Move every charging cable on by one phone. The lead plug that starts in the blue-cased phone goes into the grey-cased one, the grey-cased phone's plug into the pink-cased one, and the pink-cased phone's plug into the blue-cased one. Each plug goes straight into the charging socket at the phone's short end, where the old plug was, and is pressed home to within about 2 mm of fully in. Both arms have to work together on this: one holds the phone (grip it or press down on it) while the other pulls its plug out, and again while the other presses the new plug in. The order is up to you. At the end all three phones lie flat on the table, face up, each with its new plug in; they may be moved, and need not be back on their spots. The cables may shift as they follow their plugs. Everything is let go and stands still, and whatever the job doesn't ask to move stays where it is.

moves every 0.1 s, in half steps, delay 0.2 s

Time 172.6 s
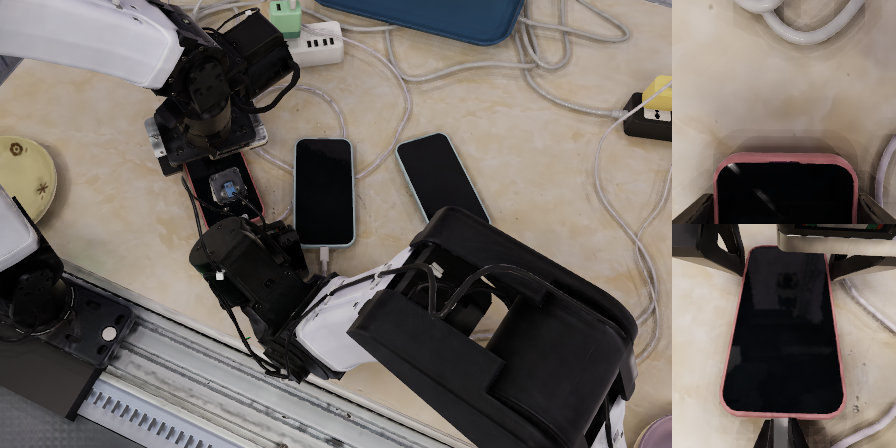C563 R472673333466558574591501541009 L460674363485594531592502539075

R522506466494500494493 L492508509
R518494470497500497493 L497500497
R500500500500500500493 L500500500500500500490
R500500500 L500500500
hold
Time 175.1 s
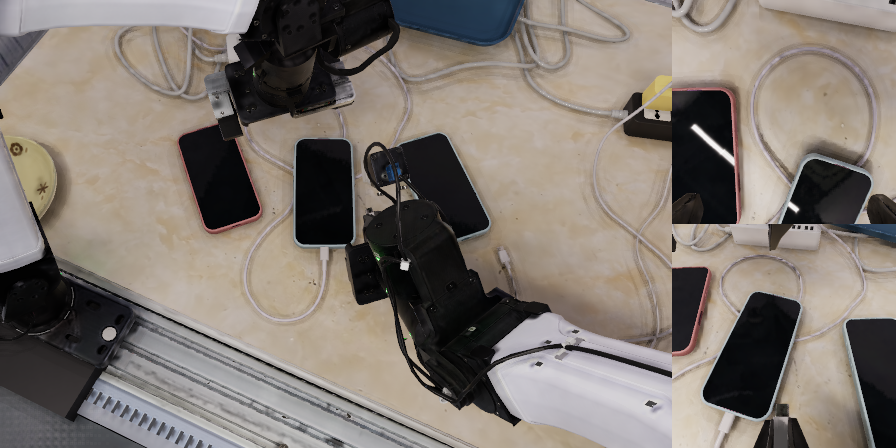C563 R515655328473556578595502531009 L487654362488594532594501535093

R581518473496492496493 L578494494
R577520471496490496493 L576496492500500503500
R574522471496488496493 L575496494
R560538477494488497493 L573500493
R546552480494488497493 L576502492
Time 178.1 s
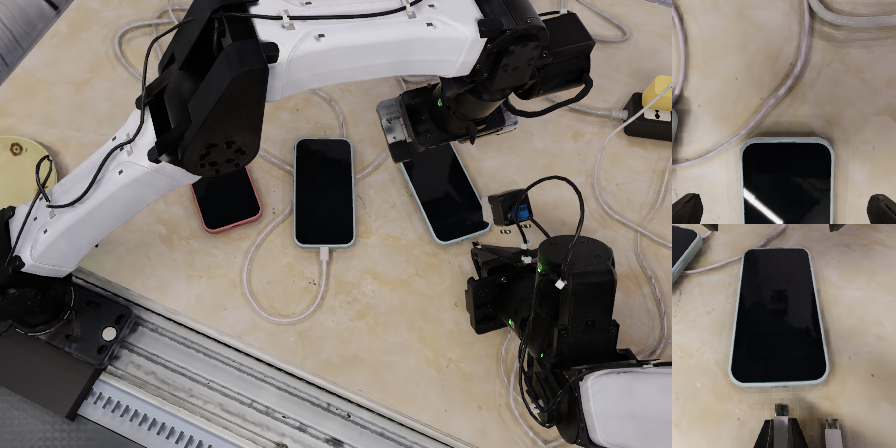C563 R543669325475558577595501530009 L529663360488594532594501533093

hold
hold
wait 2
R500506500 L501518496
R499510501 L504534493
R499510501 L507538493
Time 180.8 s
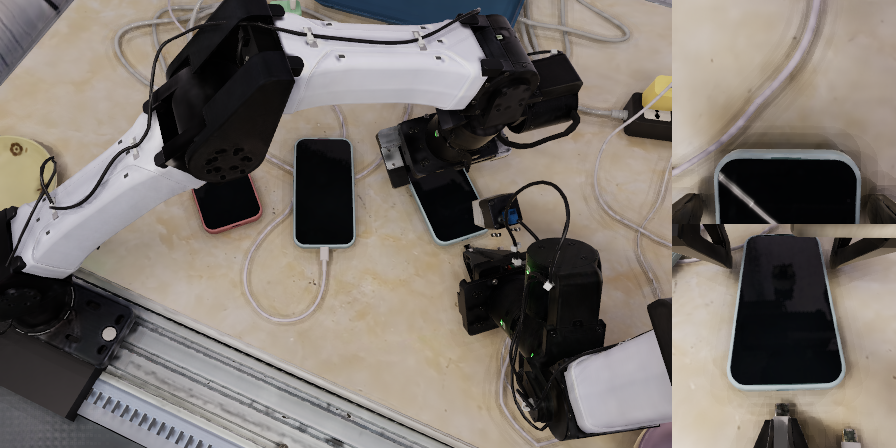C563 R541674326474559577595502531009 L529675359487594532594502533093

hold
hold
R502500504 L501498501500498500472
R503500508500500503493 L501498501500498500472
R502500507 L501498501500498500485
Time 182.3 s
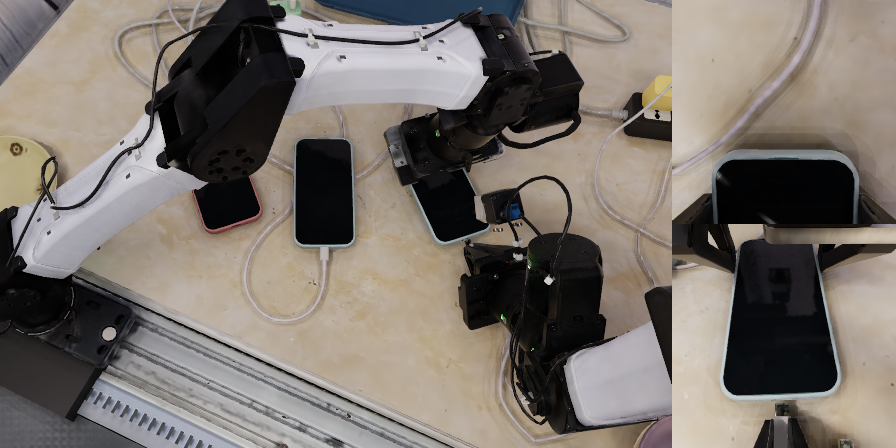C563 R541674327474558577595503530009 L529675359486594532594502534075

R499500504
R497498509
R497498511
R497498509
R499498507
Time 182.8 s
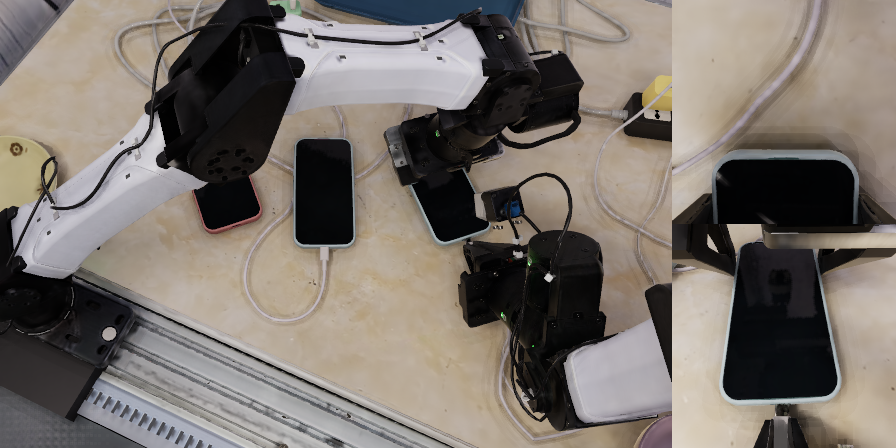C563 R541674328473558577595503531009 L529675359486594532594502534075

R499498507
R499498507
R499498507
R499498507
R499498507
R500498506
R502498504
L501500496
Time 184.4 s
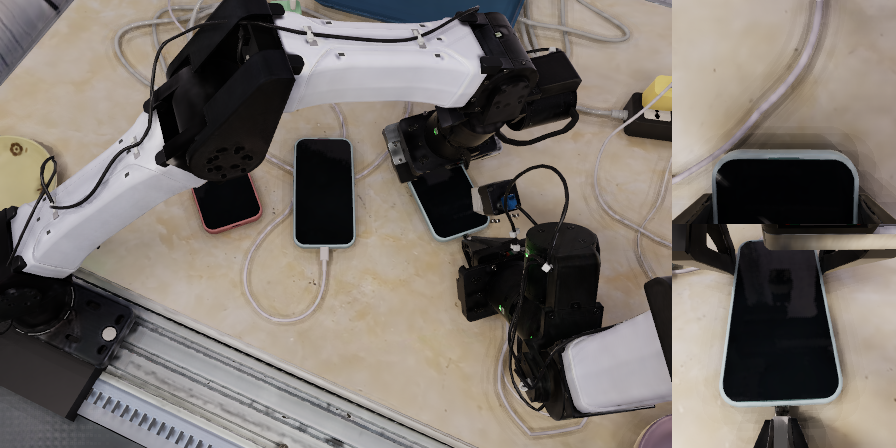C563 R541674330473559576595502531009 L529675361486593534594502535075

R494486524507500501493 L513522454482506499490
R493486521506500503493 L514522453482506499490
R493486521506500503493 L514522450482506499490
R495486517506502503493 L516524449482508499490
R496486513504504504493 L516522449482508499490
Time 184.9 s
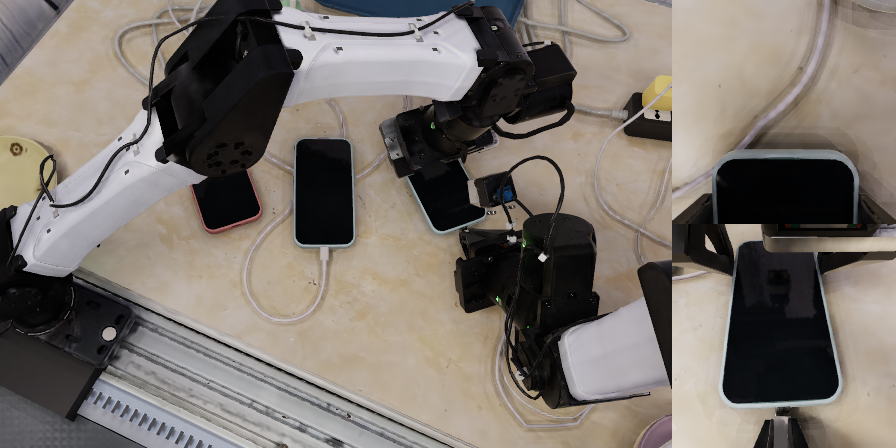C563 R540674332473559576594501533009 L528675363485593534593501537075

R499490507504502504493 L513518457484506499490
R500492503503502506493 L512514464487506499490
R500494500502502504493 L511510469490506499490
R501496496 L511508474492506500490
R501498493500502503493 L509504479493506499490
R503500489 L508502483496504499490
R501500487499502504493 L508500486
R501500487 L508500486
R501500487 L508500486
R501500487 L508500486
R501500487 L508500486
R501500487 L508500486
R500500492 L508500486
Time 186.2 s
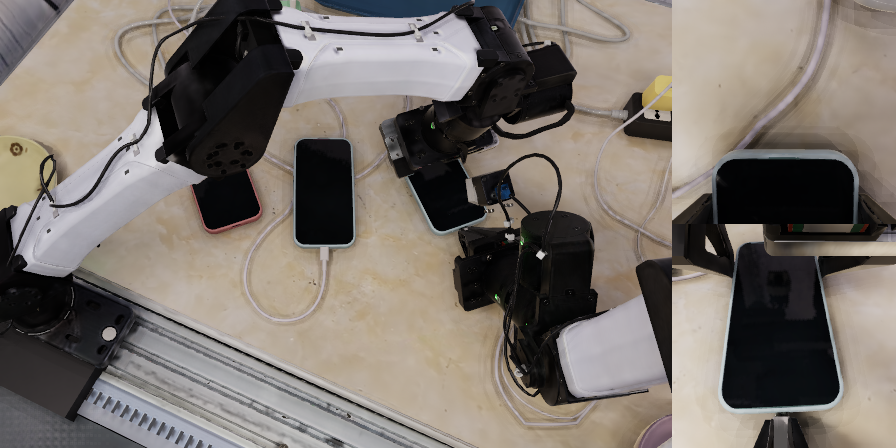C563 R540674332473559576595501532009 L528675362485593534593501536075

L505500491
L504498493
L504500493
L506500494
L504498496
L504500496
L503500494
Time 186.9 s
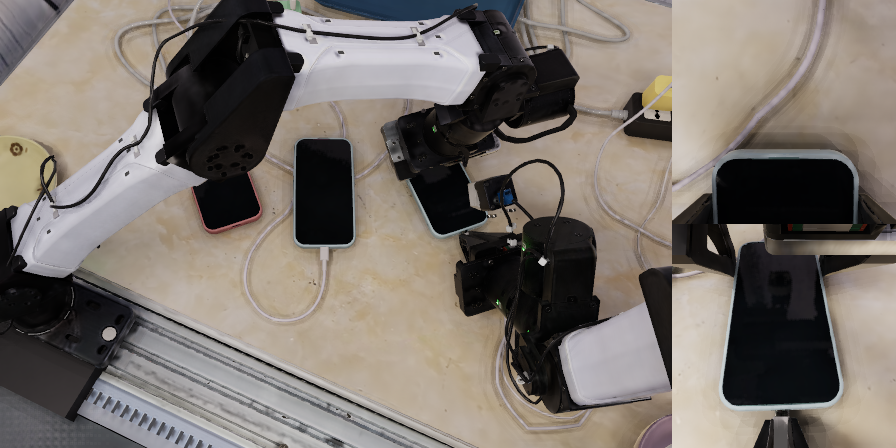C563 R540674331473559576595502532009 L528675361485593534594502535075

L504500496
L504500496
L504498496
L504500496
L504500496
R499496507503500500493 L505510483491500497490
R496492513506500500493 L508520472486502498490
R495488520508500500493 L508524466483502498490
R492486528508500500493 L509528462480502498490
R491486533508500500493 L509528462480502498490
R491484538508500500493 L509528462480502498490
R494486536508502500493 L508528463480502498490
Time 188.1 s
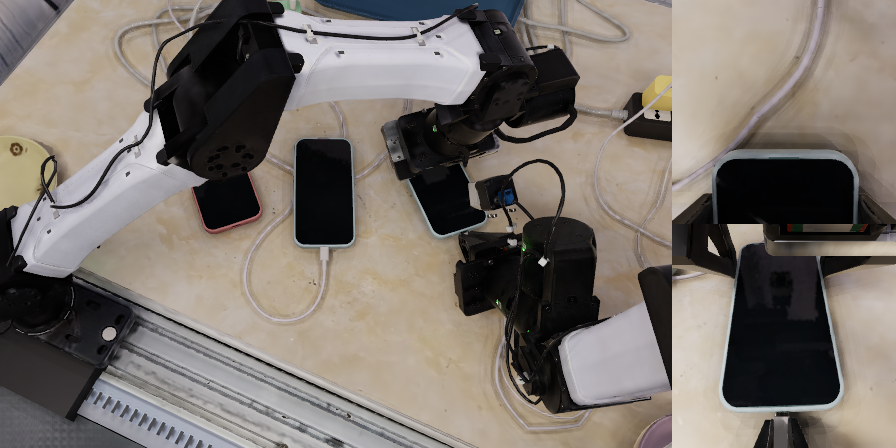C563 R540673331473558576595503532009 L529675361486593533594502534075

R494484536508502500493 L508528463482502499490
R494484536508502500493 L508526463482502499490
R494484536508502500493 L508528463482502499490
R495488528507500498493 L505522472486500498490
R498490523506500497493 L504518479489500497490
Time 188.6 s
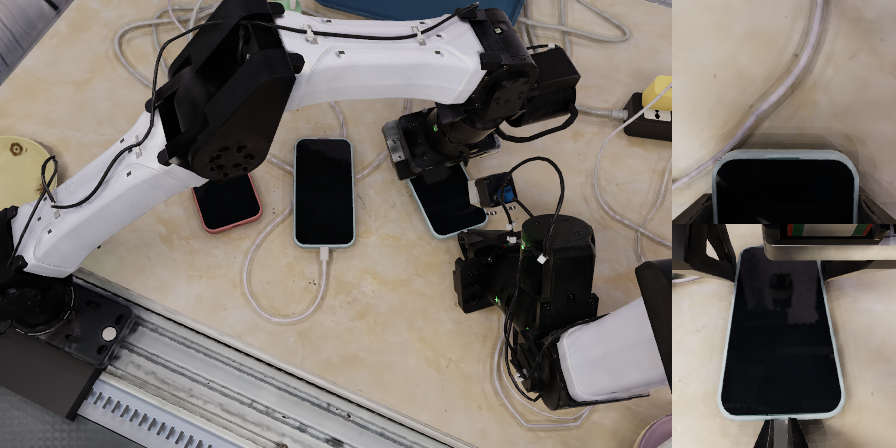C563 R540674332472558576595503532009 L529675361485593533594503534075

R498492520 L502514483491500497490
R499494516 L501510487493500499490
R499496513503500497493 L500508494496500499490
R502496510 L499504499499500499490
R502498507 L497500503501500499490
R500500506 L497500503
R499500504 L497500503
R499500504 L497500503
R499500504 L497500503
R499500504 L497500503
R499500504 L497500503
R500500506 L497500503
R500500506 L497500503
R500500506 L497500503
R500500506 L497500503
R500498506 L497500503
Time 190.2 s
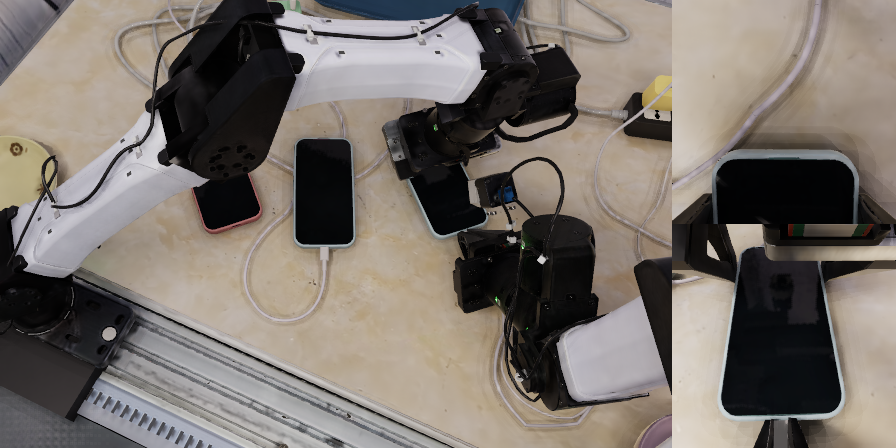C563 R540674332472558577595503532009 L529675361486593533594503534075

R500498506 L497500503
R500500506 L497500503
R502500504 L497500503
R502500504500500497515 L497494503501498499520
R502498504500500497515 L499490501501498499520
R503480500500500497511 L496464507506498500514
R504464493 L483440536514496505500
R495448487498504496500 L469412564523492508500
R486442486496506496500 L461400579527490509500
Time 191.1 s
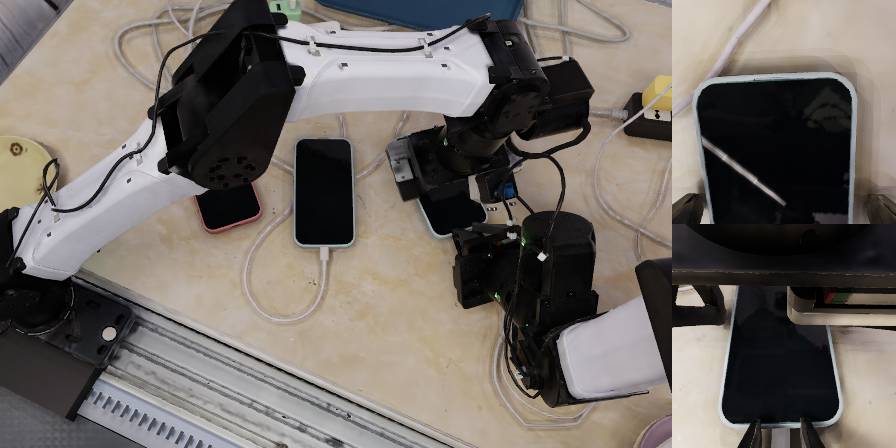C563 R540672333472557578595503532022 L533674352491597523595502530093

R460464478491510495500 L443418578526492514500
R441484469486514495500 L427434577527496515500
R441500466484516493500 L423446575526498516500
R451510467486524492500 L406450579530502512500
R457510473490528493500 L397454585531506508500
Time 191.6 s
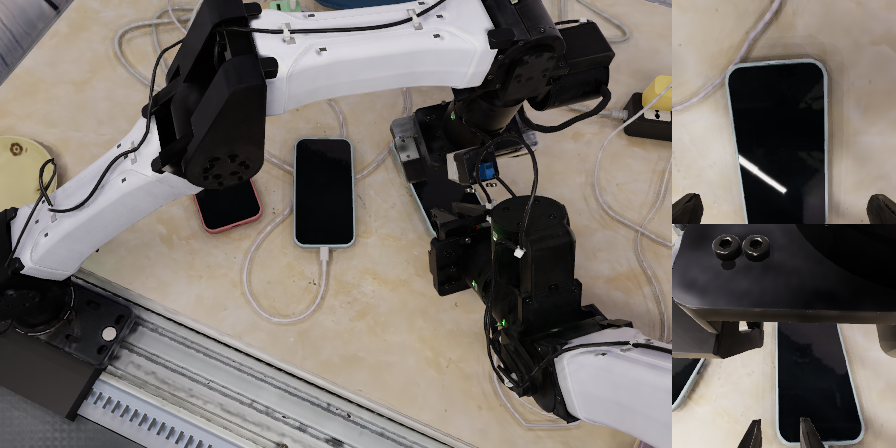C563 R527659331472554580595503532022 L531661350492598520596502527093

R454508476493528493500 L389462585531508505500
R456512477493530493500 L402464589534510496500
R457514478493530490500 L405476589535512495500
R458516477494530489500 L406484584535512498500
R463518481494528489500 L417496584535510498500
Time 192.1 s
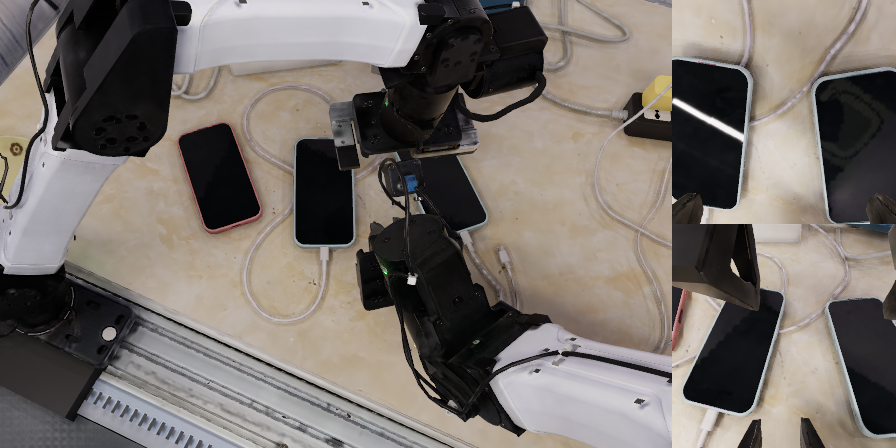C563 R511658326479556580597504523022 L513656349492598520598505517093

R474522484495526487500 L427506582534508499500
R483522486497524489500 L434512581534506499500
R493520487497522489500 L441510579533502501500
R497516489498518487500 L448504581533500501500
R508512491498514487500 L460494580534496502500
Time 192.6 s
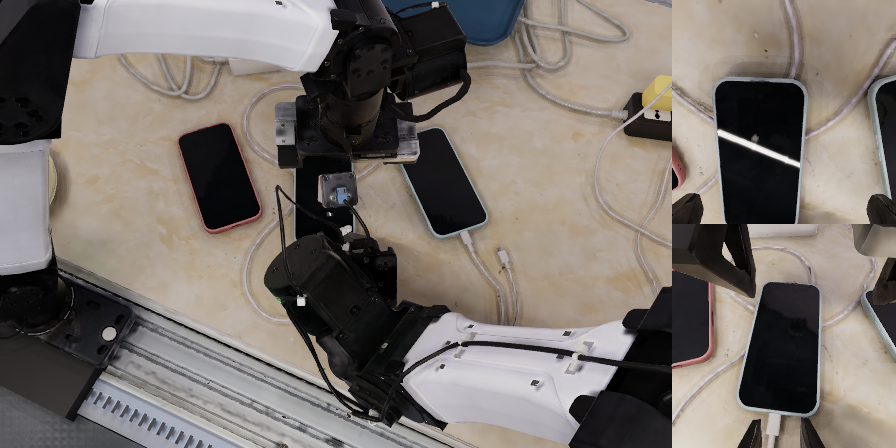C563 R499660324487557581599505513022 L501660350497598521600502505093

R515518495497512486500 L465498577534494502500
R521522498497510486500 L468502574533492503500
R520526500497508486500 L464506573533492506500
R518524498497506486500 L465506574533492506500
R516520501498506487500 L465506574533492506500
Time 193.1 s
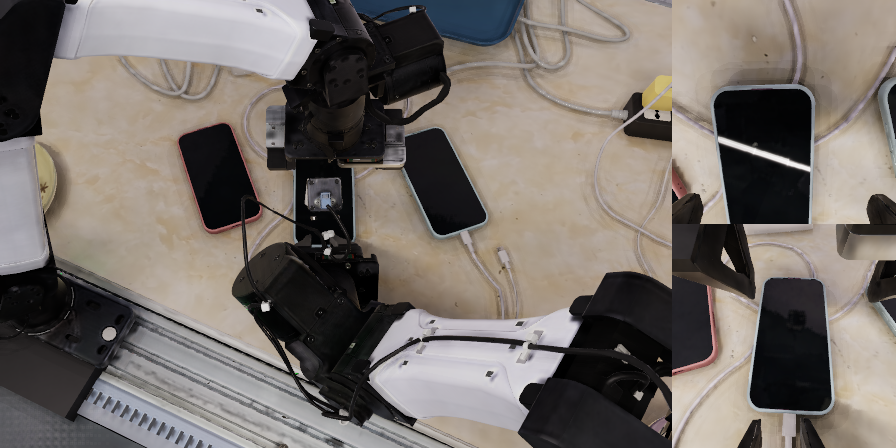C563 R497663324492557582600504507022 L501662350501598521600499501093

R514516505500506489500 L464508573531490508500
R513512504501506490500 L464504573531488508500
R514506502501504490500 L462500572531488508500
R514502500501504490500 L459500572530486509500
R514500500501504490500 L459498572530486509500
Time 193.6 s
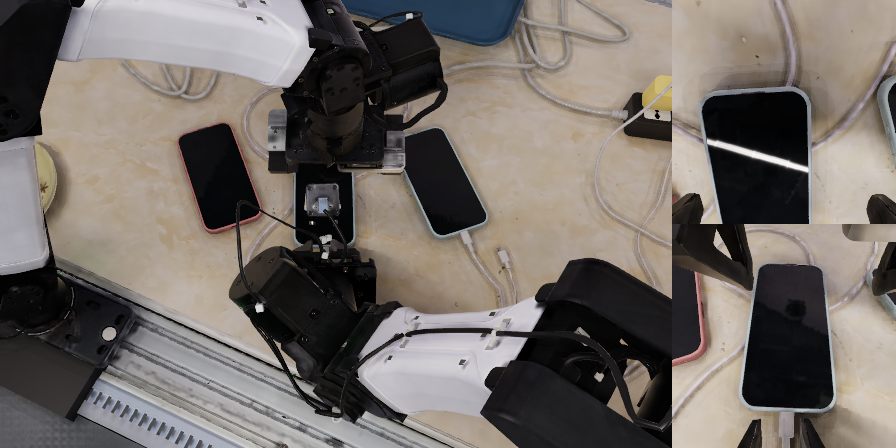C563 R497666325493558581600503506022 L501664351503597522600497498093

R514502500501504490500 L459498572530486509500
R516502501501504490500 L459496572530486509500
R516504498500502489500 L462494566530488509500
R511506497498502490500 L472486556530492509500
R508506497498500493500 L483484544527496509500
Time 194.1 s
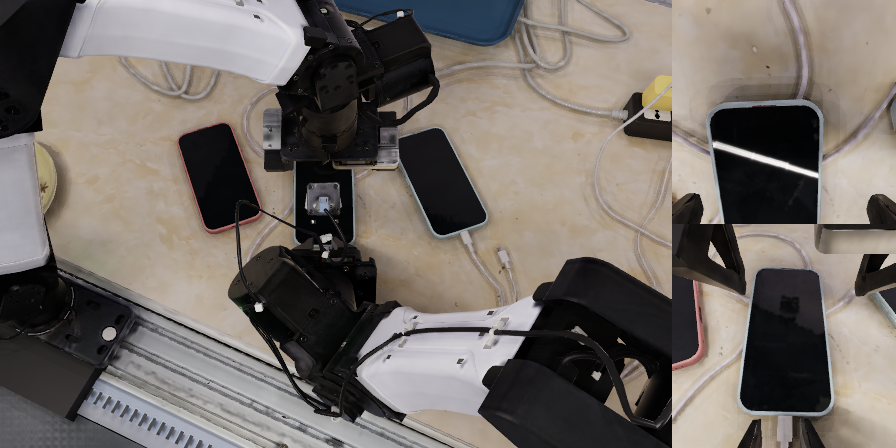C563 R498665325495557582600502504022 L498666354502597523600498502093

R506504497 L485482536523496508500
R503502497 L488486530519498507500
R503502497 L489490523514498505500
L492492517511498505500
L495496511507498504500
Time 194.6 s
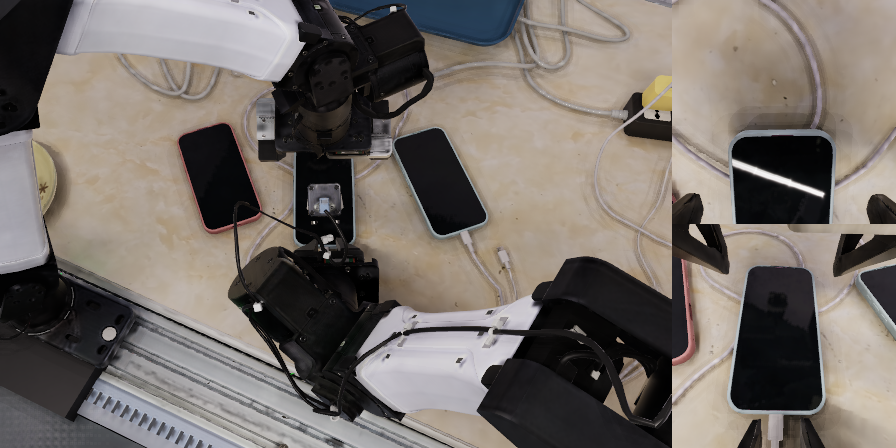C563 R499666325497558582600499504022 L497665358500595531600499503093

L497498506
hold
hold
hold
hold
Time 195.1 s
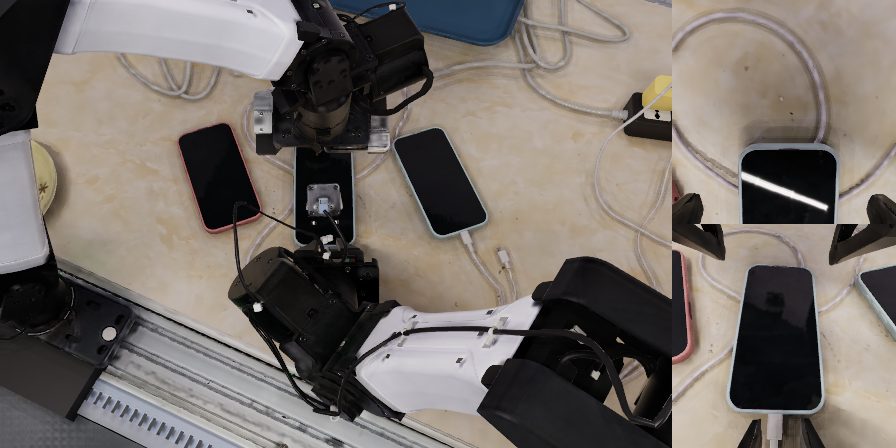C563 R499666325497558582600499504022 L496664360498594535600501504093

R497510497 L503518491497500503500
R496516496500502503500 L507532487499500504500
R496516499 L505536486
R494522500 L504544490499500507500
R494522500500504506500 L503546491499500507500
R492522500500504506500 L500548492499500507500
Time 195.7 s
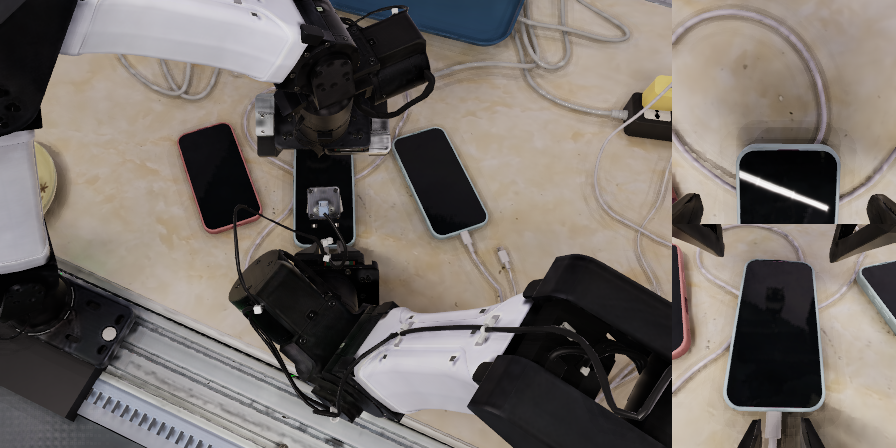C563 R499668325498558581600498504022 L497665359497594535600502504093

R492520500502504507500 L500544492
R490518502502504507500 L500542492
R493512502503504506500 L497538492
R493510504503504506500 L496534490497500506500
R493512507503504506500 L493530490497500506500
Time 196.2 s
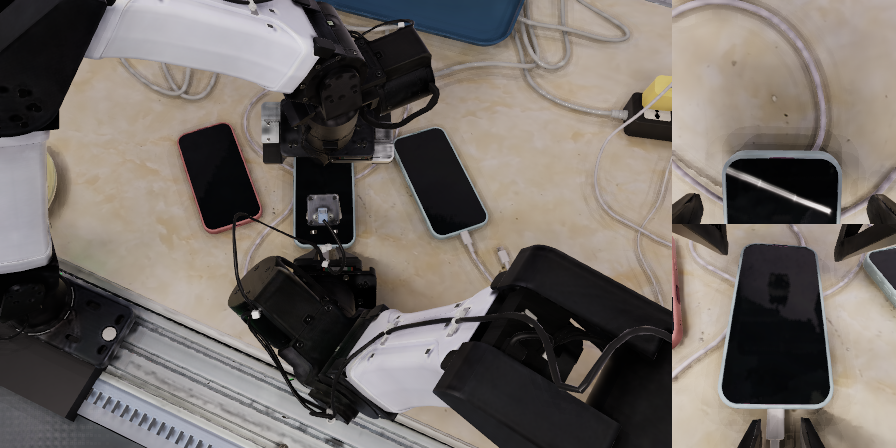C563 R499671325498559581600499503022 L497669360496593535600503503093

R496512507503504506500 L493528490497500506500
R496508507502504504500 L494528489
R496502507503504506500 L494526489
R496500504503502506500 L493524490
R496500504 L496514493
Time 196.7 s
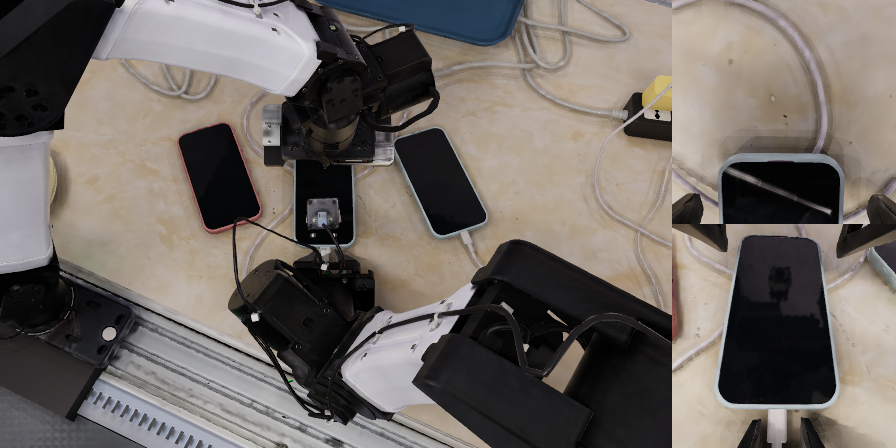C563 R498673325498559581600499503022 L497671359495594535600504503093

R497502503 L499506499
R499504501
hold
hold
hold
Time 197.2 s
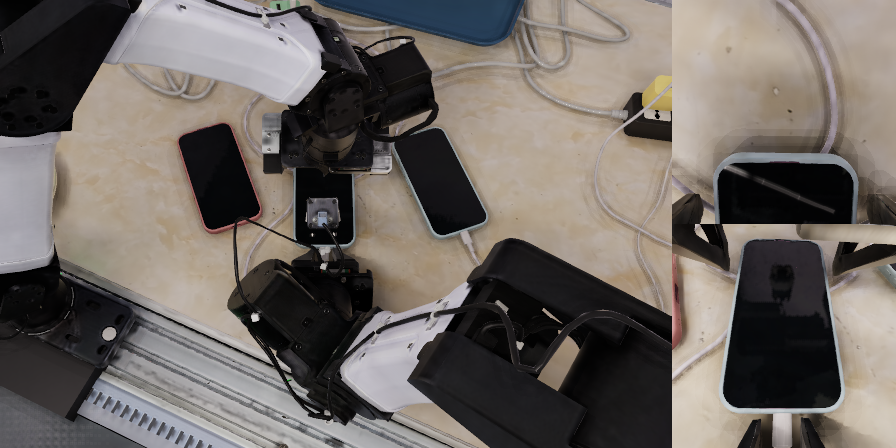C563 R498673325497558582600501502022 L497673359494594535600505503093

hold
L500500500500500500472
L500500500500500500472
L500500500500500500485
L499500499500500500491
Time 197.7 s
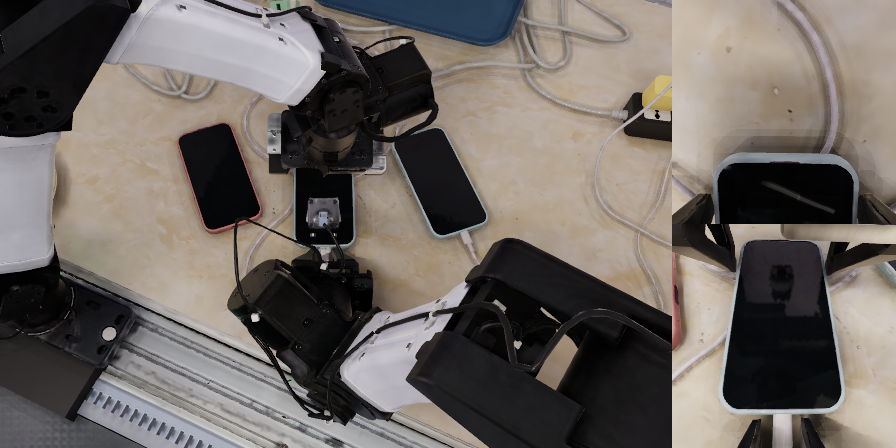C563 R498673326497557582600502502022 L497673358494594535600505503078

L500500500500500500492
L500500500500500500492
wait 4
R500500500499500499478
R500500500499500499478
R500500500499500499492
R500500500499500499492
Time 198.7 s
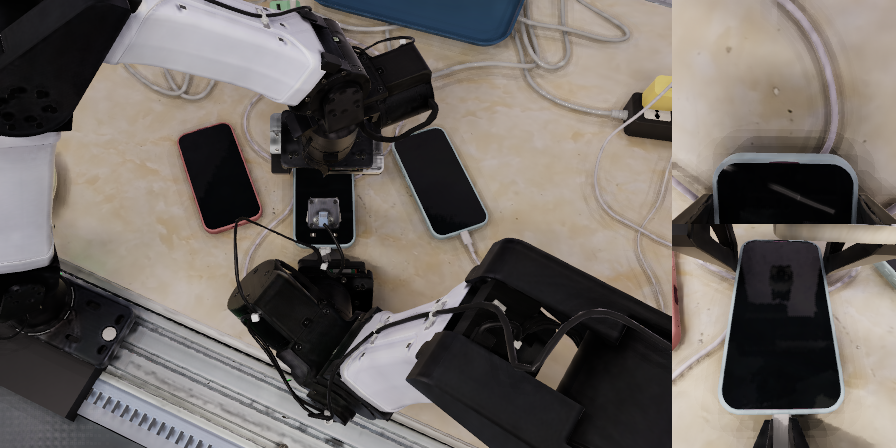C563 R498673326498557582600502502009 L497673359494594535600505503075

R500500500499500499492
hold
hold
hold
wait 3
R501506496499498499492 L500508506
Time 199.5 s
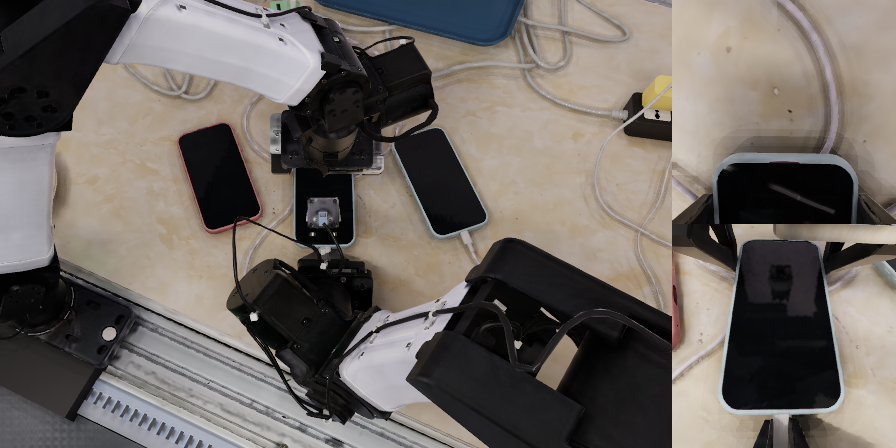C563 R498673326498558582600502501009 L497673359494594535600505503075

R504512493494498497492 L499516513
R505514486493498496492 L499516518500498500490
R505516480493496496492 L502516521
R506516473493496496492 L499514524
R509518467491496495492 L498514526
R508516463491496495492 L498514526
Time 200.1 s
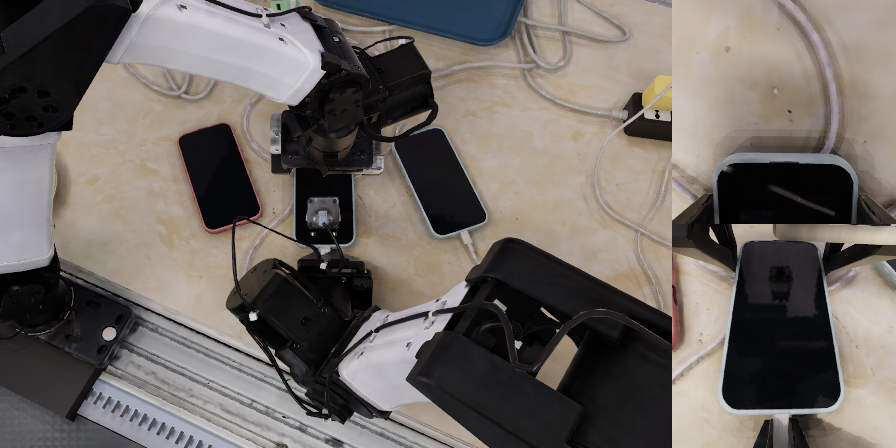C563 R498673326498558582600502501009 L497673359494594534600505503075

R507516460493496496492 L498512526
R506504464497498497492 L499506513
R502490469500498500492 L499498499
R504490482 L499498501
R503488494
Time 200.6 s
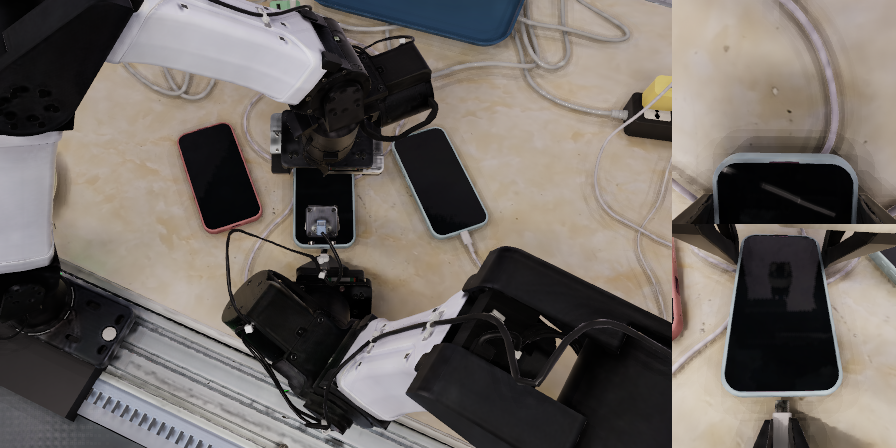C563 R498674323499558581600500501009 L497673359494594534600505503075

R501488496503502506492 L499498504
R500488497503500506492 L500498503
R500488497503500506492 L500498503
R499486499504500507492 L499498504
R497488500503500506492 L499498504
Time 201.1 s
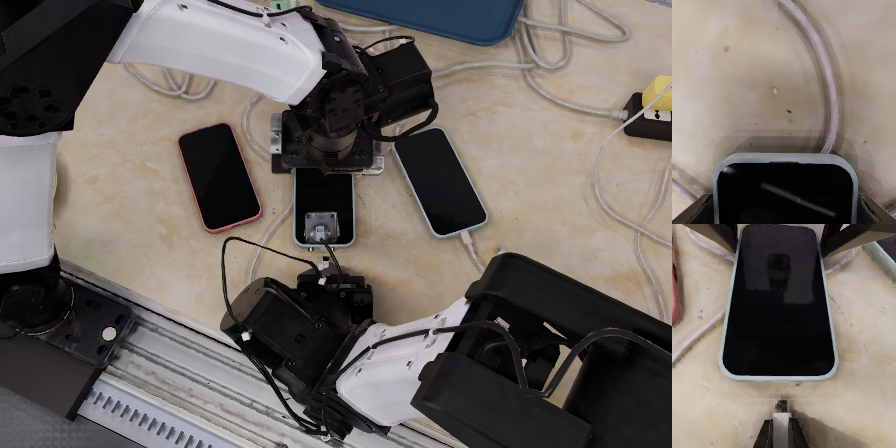C563 R498674321500559581600499501009 L497673359494594534600505503075

R494490500503500506492 L499498504
R494492500
R496494502
R499496501
hold
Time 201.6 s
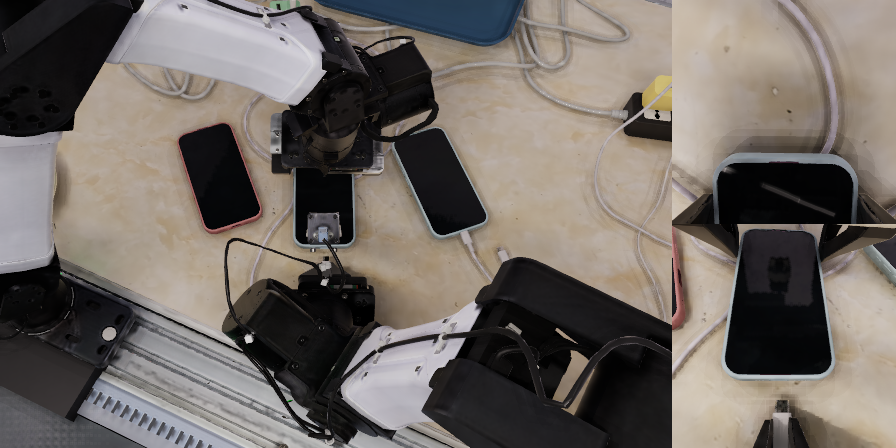C563 R498673321498558581600501502009 L497673359494594534600506503075

hold
hold
L501494501500500500520
L501488501500500500520
R494478503500492500492 L501464501500500500514
